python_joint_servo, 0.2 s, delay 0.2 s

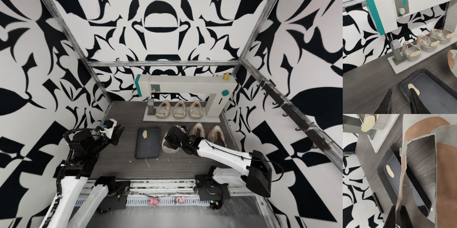R joints 52 71 49 -23 9 93, 241 -42 161, 55 44 -71, -48 -53 -70, 5. L joints -2 36 39 -19 23 19, 264 222 279, 85 -45 -28, -51 -84 -19, 22. Camera -71 -41 802, 62 -5 -78, -7 -100 1
right.servo_j([0.913, 1.248, 0.856, -0.407, 0.154, 1.629])
right.gripper.move(0.005)
left.servo_j([-0.032, 0.630, 0.684, -0.324, 0.400, 0.340])
left.gripper.move(0.022)

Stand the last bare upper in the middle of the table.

right.servo_j([0.917, 1.278, 0.659, -0.147, 0.297, 1.615])
right.gripper.move(0.000)
left.servo_j([-0.024, 0.640, 0.701, -0.387, 0.392, 0.327])
